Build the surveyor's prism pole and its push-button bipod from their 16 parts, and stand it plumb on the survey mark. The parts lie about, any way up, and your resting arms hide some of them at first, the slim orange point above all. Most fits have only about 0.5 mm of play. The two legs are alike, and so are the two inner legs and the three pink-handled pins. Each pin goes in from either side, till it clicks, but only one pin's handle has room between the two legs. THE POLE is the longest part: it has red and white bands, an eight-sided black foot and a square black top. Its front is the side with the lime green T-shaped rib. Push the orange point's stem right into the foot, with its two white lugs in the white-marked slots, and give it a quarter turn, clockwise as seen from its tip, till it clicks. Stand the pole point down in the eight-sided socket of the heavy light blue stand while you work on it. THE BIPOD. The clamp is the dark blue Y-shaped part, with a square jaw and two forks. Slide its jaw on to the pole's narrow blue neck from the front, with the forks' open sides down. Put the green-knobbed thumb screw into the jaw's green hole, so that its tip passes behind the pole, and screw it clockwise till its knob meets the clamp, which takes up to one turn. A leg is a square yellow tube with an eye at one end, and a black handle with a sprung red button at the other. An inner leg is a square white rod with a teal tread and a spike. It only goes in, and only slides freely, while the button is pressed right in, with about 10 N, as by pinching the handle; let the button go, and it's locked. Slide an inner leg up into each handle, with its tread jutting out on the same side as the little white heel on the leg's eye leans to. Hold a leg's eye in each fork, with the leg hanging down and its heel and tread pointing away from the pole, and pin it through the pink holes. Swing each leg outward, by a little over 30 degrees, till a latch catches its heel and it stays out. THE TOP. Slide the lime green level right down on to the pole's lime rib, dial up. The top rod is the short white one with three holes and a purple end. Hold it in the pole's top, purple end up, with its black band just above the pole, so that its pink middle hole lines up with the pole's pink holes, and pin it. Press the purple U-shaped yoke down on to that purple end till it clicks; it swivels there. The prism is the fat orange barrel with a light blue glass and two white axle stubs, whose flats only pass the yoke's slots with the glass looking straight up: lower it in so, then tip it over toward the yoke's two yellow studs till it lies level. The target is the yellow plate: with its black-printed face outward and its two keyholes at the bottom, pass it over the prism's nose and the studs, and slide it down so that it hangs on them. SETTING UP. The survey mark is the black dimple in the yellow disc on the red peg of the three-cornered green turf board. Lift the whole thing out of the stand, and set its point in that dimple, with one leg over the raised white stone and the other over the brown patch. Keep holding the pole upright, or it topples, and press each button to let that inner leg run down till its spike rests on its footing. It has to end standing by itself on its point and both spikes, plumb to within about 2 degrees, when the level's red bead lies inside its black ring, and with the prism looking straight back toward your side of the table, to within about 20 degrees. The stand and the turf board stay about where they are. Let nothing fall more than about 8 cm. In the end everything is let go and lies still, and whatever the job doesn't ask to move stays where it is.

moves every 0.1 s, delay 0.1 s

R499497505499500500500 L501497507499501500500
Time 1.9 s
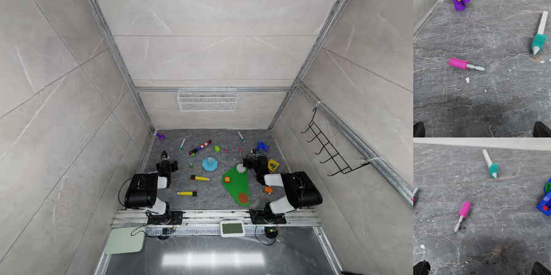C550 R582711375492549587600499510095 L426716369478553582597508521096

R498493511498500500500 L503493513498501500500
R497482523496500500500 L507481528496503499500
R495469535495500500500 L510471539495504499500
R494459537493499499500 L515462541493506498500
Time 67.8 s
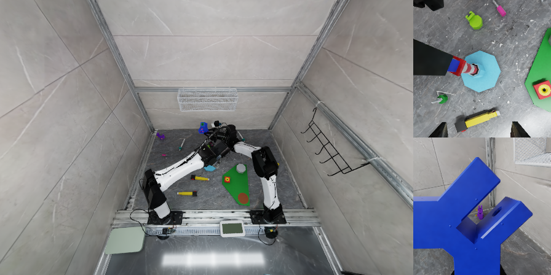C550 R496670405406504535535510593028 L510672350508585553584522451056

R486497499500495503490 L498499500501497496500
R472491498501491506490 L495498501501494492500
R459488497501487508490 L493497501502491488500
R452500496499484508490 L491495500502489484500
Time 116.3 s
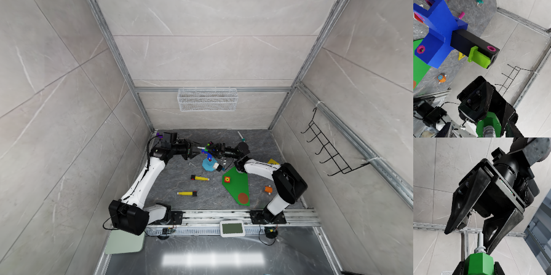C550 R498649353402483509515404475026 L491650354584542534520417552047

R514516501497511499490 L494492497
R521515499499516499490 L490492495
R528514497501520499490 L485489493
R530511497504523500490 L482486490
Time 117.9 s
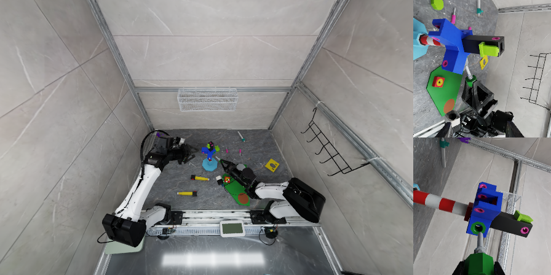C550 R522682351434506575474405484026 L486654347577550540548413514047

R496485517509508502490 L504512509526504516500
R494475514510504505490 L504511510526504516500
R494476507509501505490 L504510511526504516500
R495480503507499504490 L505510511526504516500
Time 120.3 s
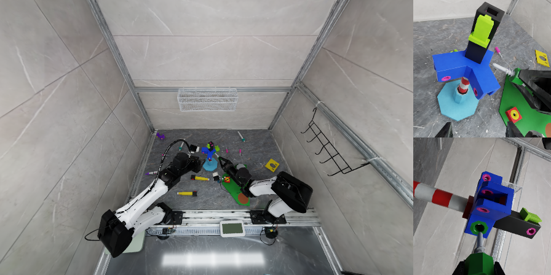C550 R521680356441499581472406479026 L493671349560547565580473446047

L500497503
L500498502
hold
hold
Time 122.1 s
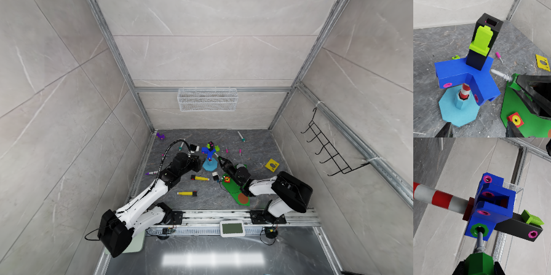C550 R520680357441500581471406479026 L493670350560544567580474446047

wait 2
R501501499
R502501498
R503501497
R503501496
R503501496
R503501496
R503501496
R504501496
R504501496
R503500497
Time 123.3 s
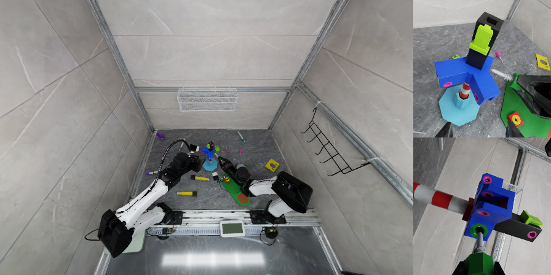C550 R521681356441500581471407479026 L493670350560544567580474446047

R501499499
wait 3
R501500499
R501499498
R502499498
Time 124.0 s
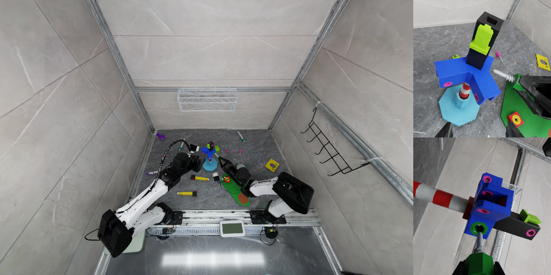C550 R521680356441500581471407479026 L493670350560544567580474446047

R502500497
R501501498
hold
hold
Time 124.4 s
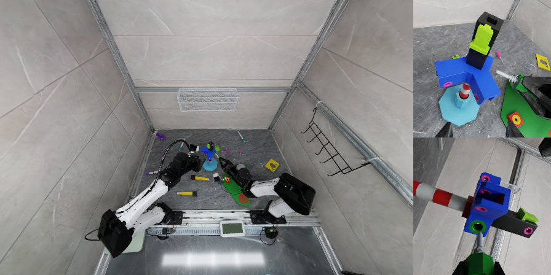C550 R521680355441500581471407479026 L493670350560544567580474446047

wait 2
R501500500
R501499499
R502499497
R503500497
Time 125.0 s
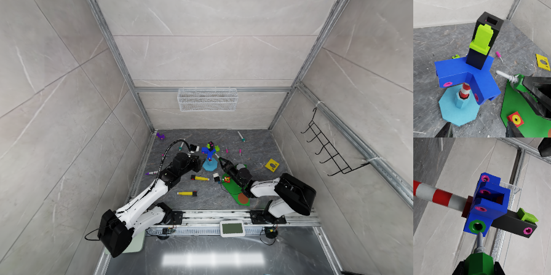C550 R521679355441500581471407479026 L493670350560544567580474446047

R502502497
R501502499
hold
hold
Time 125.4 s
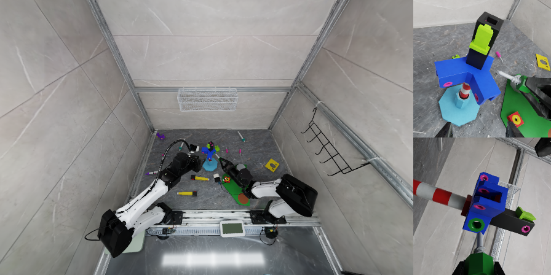C550 R522680354441500581471407479026 L493670350560544567580474446047

hold
R501500499
R501500498
R502499497
R502499497
R502500498
hold
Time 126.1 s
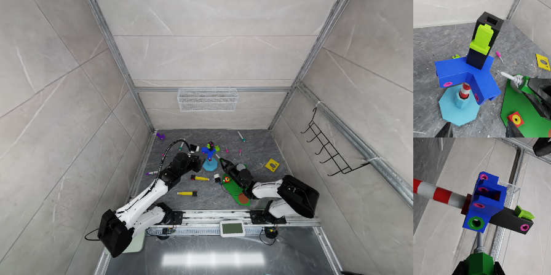C550 R523679353441500581471407479026 L493670350560544567580474446047

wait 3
R498500503
R496501506
R495502508
R494502510
R492498512
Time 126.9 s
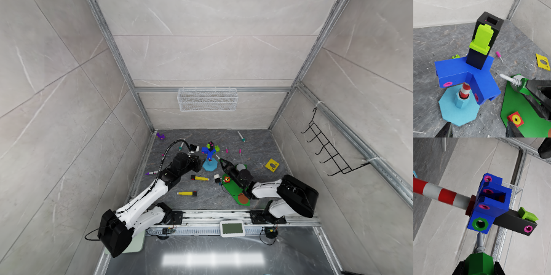C550 R522681353441502581470407480026 L493670350560544567580474446047

R491494512501501502490
R492492511502501502490
R494492510
R496494508
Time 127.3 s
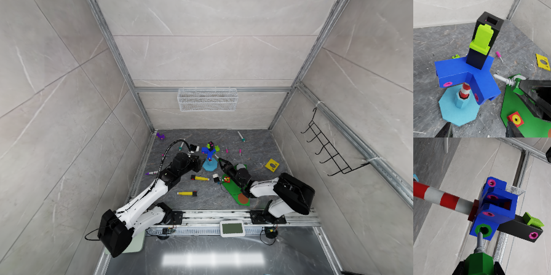C550 R521682355441503581469407481026 L493670350560544567580474446047

R496494507
R497495507
R497495507
R497495507
R498494506
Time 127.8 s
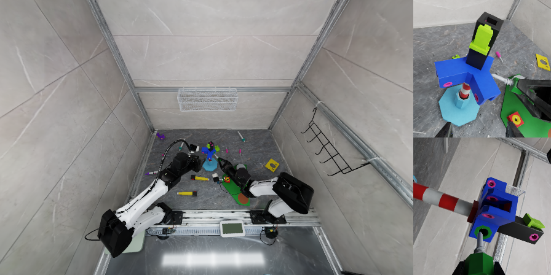C550 R520682356441503581469407481026 L493670350560544567580474446047

R500495504
R500496502
R500498501
hold
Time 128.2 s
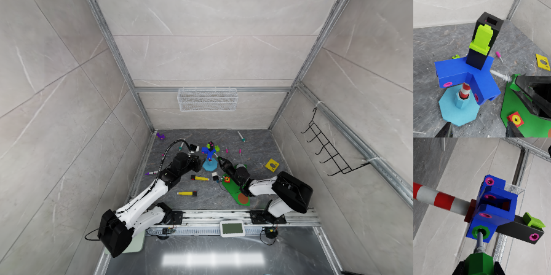C550 R520681357442502581470407480026 L493670350560544567580474446047

hold
hold
hold
hold
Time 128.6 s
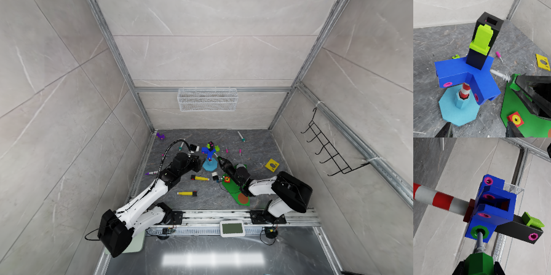C550 R520681357442501581470407480026 L493670350560544567580474446047

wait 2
R501501499
R502501498
R502501497
R503502496
R503502496
R503502496
R503502496
R503503496
R503503496
R502501497
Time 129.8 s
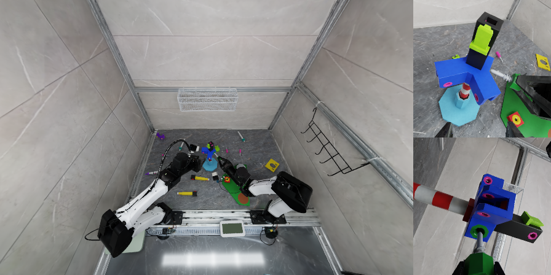C550 R520681356442501581470407480026 L493670350560544567580474446047

R501499498
R500498499
hold
hold
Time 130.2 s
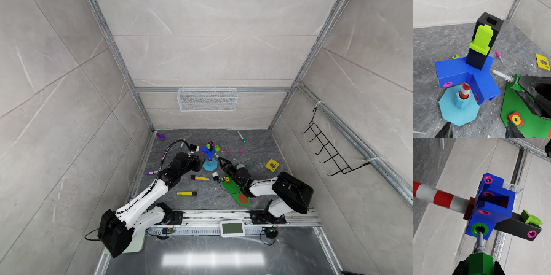C550 R520680356442501581470407479026 L493670350560544567580474446047

hold
R500500501
R499499502
R498499503
R497499504
R496499505
R495499506
R495499507
R494499507
R494500508
R494501508
R494502508
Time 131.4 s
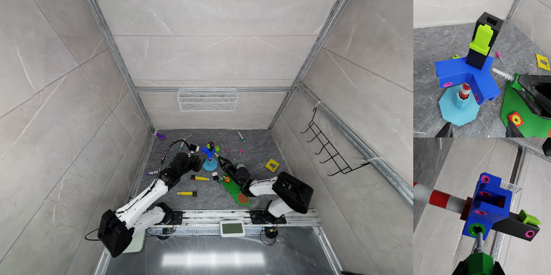C550 R520680357442500581471407479026 L493670350560544567580474446047

R494502508
R494503508
R495503508
R495503507
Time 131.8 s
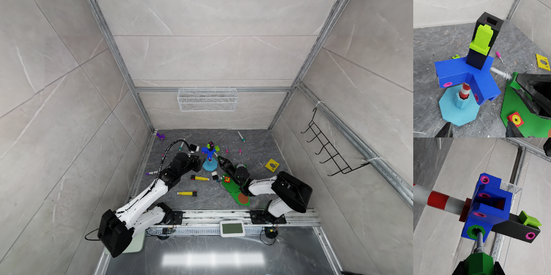C550 R519680357442500581471407479026 L493670350560544567580474446047

R496502506
R495502506
R496502506
R496503505
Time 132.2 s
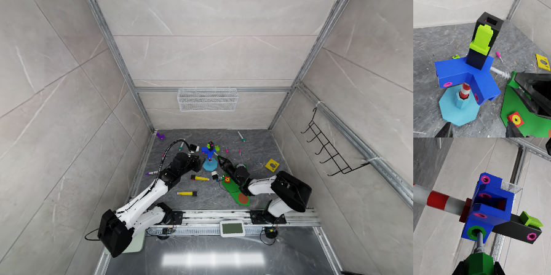C550 R519680358442500581471407479026 L493670350560544567580474446047

R498503502
R499502501
hold
hold
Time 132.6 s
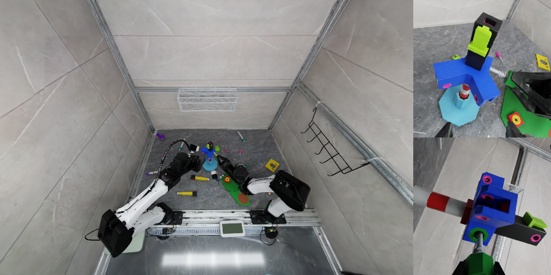C550 R518680359442501581470407479026 L493670350560544567580474446047

hold
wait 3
R500498501
R499499501
R499499502500499500490
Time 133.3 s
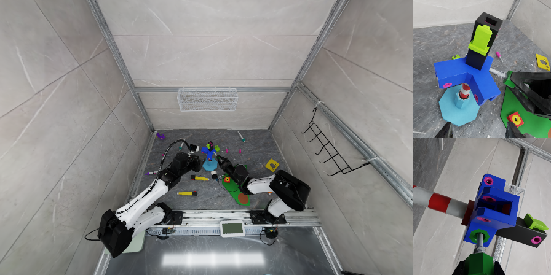C550 R518680359442501581470407480026 L493670350560544567580474446047

R498500503
R497501504
R495502504
R495502504
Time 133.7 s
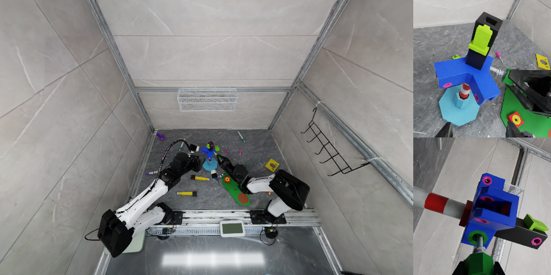C550 R518680360441501581470407479026 L493670350560544567580474446047

R496502505499499499490
R496501505
R497501504
R497502503
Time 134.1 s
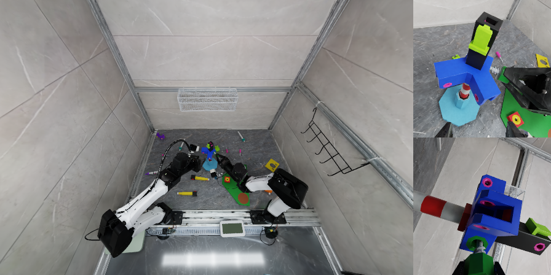C550 R516680362441501581470407480026 L493670350560544567580474446047

R498503501
R499502501
R499502500
hold
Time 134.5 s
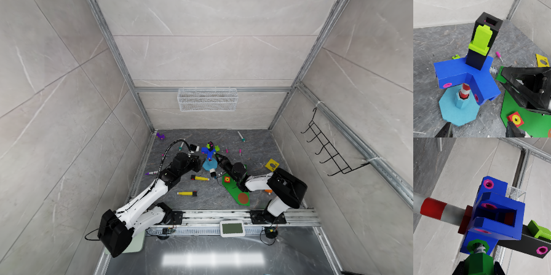C550 R516680363440502580470407480026 L493670350560544567580474446047

hold
R500500501
hold
R499499502
R499499502
R499500502
R499501502
R499501502
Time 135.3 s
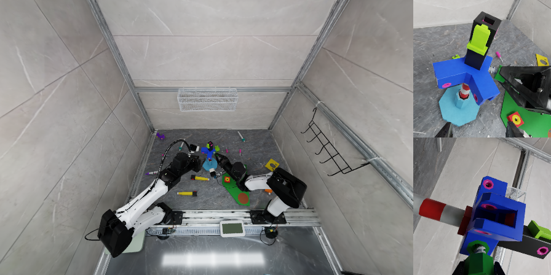C550 R515680363440502580470407480026 L493670350560544567580474446047

R499500503
R499500503
R499500503
R499500502
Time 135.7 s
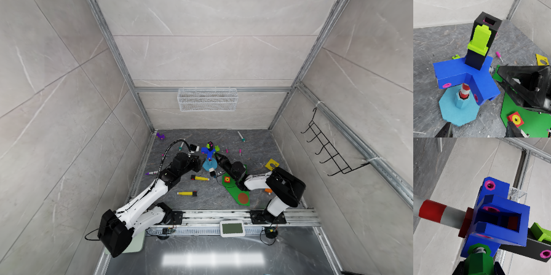C550 R515681364440502580469407480026 L493670350560544567580474446047

R499499502
hold
R499500502
hold
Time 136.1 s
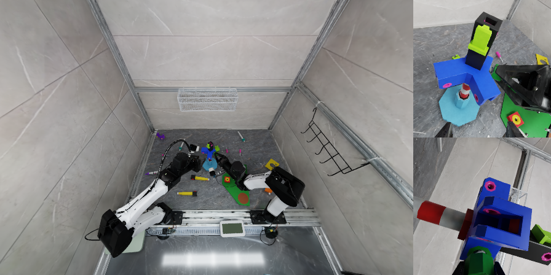C550 R514680364440502580470407480026 L493670350560544567580474446047

R499499502500500501490
R499499502
R499499502
hold
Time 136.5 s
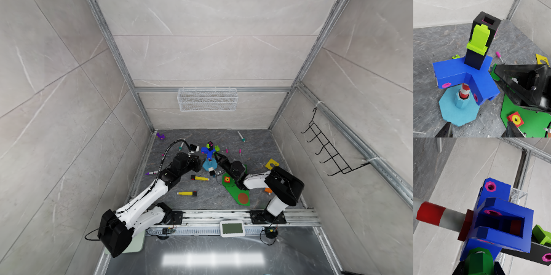C550 R514680365440502580470407480026 L493670350560544567580474446047

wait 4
R500500500
hold
hold
R501500499
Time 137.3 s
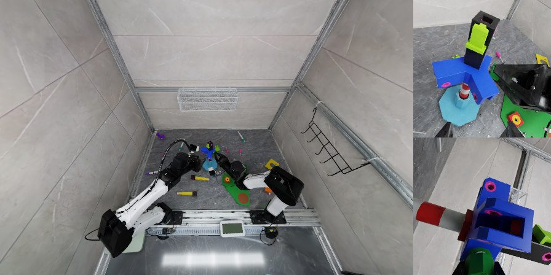C550 R514680365440502580470407480026 L493670350560544567580474446047

R501500498
R502500498
R503500497
R503500496
R504500495
R505500495
R505500495
R504500495495500506490
R504500495491500512490
R504500495481500525490
R504500495473500535490
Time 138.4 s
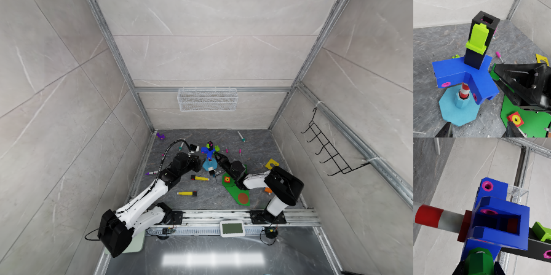C550 R514680365440502580477404485026 L493670350560544567580474446047

R504500495473500535490
R504500496476500531490
R504500496474500535490
R504500496470500540490
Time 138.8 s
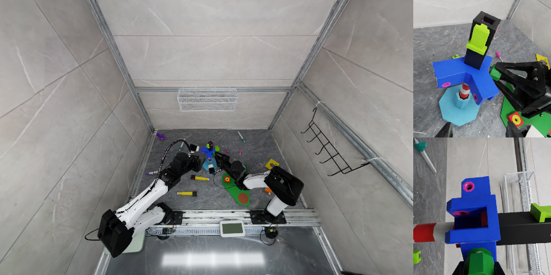C550 R514681365440502580512401511026 L493670350560544567580474446047

R504500496471500538490
R504500496475500533490
R504500496473500536490
R504500496469500541490
